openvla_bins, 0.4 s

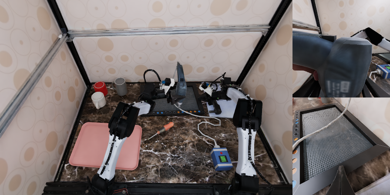R 369 4 1092, -72 14 68, 42 -69 59, 0. L 198 -36 884, 98 -14 -11, 5 82 -57, 76. Camera 877, -3 -65 -76

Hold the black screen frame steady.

128 128 128 128 128 128 0 128 127 128 128 129 128 98
